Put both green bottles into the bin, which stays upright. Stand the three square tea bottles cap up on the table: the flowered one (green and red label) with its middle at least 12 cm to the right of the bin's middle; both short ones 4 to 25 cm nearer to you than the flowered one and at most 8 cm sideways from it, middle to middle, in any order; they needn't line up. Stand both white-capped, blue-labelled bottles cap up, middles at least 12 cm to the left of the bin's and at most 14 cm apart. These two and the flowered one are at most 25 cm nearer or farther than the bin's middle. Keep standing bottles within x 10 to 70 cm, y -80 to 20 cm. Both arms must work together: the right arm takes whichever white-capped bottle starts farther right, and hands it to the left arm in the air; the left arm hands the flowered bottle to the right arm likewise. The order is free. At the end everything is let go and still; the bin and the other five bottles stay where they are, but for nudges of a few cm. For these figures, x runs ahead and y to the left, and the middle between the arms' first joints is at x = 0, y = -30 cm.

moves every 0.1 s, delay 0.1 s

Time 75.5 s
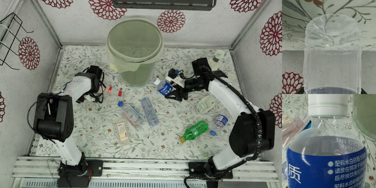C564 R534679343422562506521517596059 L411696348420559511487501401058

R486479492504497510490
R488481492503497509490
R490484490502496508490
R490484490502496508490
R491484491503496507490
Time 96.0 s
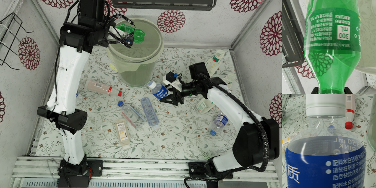C564 R527673336414551502513518598058 L472623386513561578469577445029

L512533533503503523490
L511530532504503523490
L510527530505503523490
L510526527505503521490
L511528524503503519490
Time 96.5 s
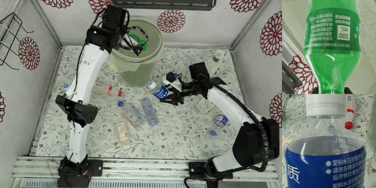C564 R527673336414551502513518598058 L479639395504564577449567446029

L507523519502502515490
L508530516500501513490
L508532514498501511490
L506526511499501509490
L505529511497501506490
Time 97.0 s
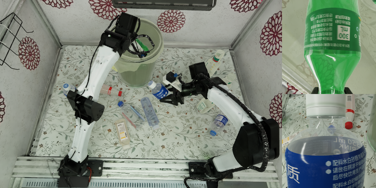C564 R527673336414551502513518598058 L485651401497565576436557449029

L502528508497500504490
L502526508497499503490
L501521507498499502490
L500520506498499502490
L499517505498499501490
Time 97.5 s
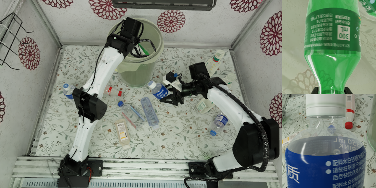C564 R527673336414551502513518598058 L487659403495568573434553447029

L499517505
L498517504497499501490
L497519504497499501490
L497518504497499501490
L497518503497499501490
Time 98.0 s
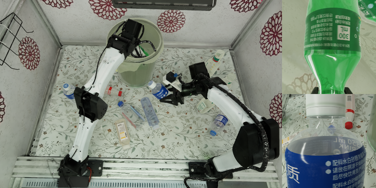C564 R527673336414551502513518598058 L487663404495569572434552446029

L497517503497499501490
L497516503497499501490
L497514503
L497513503498499501526
L496511503498499501526
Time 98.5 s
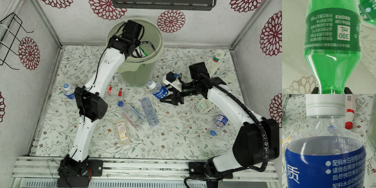C564 R527673336414551502513518598058 L488665404495570571434551445032

L496510503498499501518
L497510502
L499506501
hold
L498497500
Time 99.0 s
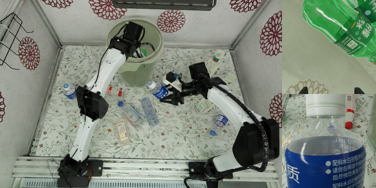C564 R527673336414551502513518598058 L488668404494571570434550444053

L498497500
L498498500
L498501500
L498503499
L498502500
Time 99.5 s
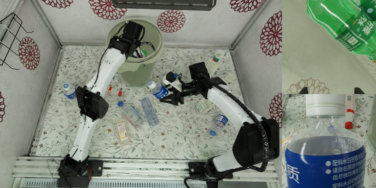C564 R527673336414551502513518598058 L488667404495571570434550444053

hold
hold
hold
hold
hold
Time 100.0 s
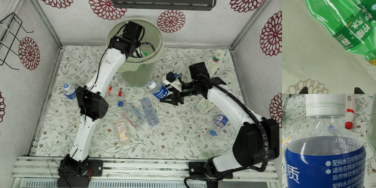C564 R527673336414551502513518598058 L487668404494571570434549444053

hold
hold
hold
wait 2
L499491499502500503500
L497482498504501505500
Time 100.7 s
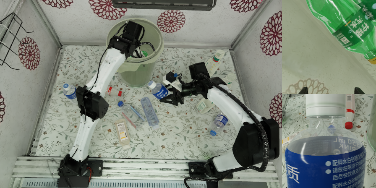C564 R527673336414551502513518598058 L487667404494571570434550444053

L498470496506501503500
L499461493507501501500
L498448491509500496500
L495438490511499492500
L496436490512497487500
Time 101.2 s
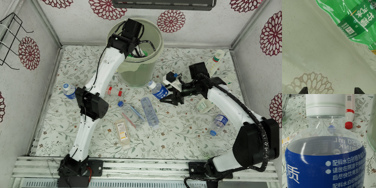C564 R527673336414551502513518598058 L487662404494568573433551446053

L496435492513495482500
L498441493512494477500
L501448495511494473500
L504455491508494471500
L507458488506494469500
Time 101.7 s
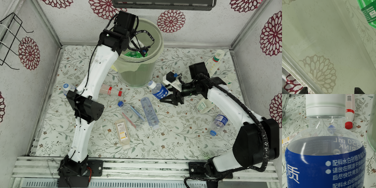C564 R527673336414551502513518598058 L485647403501562579449568447053

L511460483505494468500
L512462480504495468500
L513463477503495468500
L514462477504495467500
L514463476503495467500
